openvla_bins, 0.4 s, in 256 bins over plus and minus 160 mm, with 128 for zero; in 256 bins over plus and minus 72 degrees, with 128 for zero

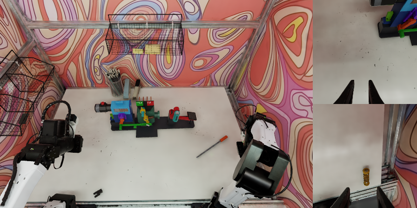R 420 255 820, 18 77 61, 97 -4 -23, 41. L -342 159 781, 4 4 100, 100 6 -4, 22. Camera 880, 0 -64 -77

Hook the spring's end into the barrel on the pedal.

126 137 130 127 126 131 111 128 128 128 128 128 128 61
